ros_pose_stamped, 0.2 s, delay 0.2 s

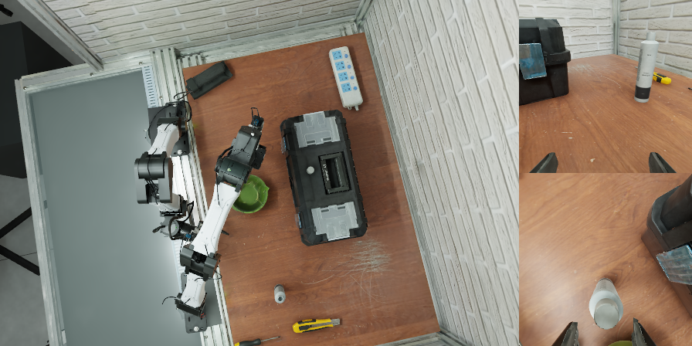R 258 173 182, 23 43 -87, 88 -47 0, 42. L 118 -119 83, 91 -42 -1, -42 -91 0, 70. Camera 260 -65 1332, 1 13 -99, 99 -12 -1
right_pose: {position: {x: 0.2582, y: 0.1730, z: 0.1824}, orientation: {x: -0.831, y: -0.497, z: -0.214, w: 0.129}}
right_gripper: {position: 0.0419}
left_pose: {position: {x: 0.1175, y: -0.1186, z: 0.0827}, orientation: {x: 0.693, y: -0.155, z: 0.688, w: 0.151}}
left_gripper: {position: 0.0697}

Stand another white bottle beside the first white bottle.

right_pose: {position: {x: 0.2621, y: 0.1779, z: 0.1611}, orientation: {x: -0.832, y: -0.497, z: -0.210, w: 0.127}}
right_gripper: {position: 0.0421}
left_pose: {position: {x: 0.1175, y: -0.1185, z: 0.0827}, orientation: {x: 0.693, y: -0.156, z: 0.688, w: 0.150}}
left_gripper: {position: 0.0700}
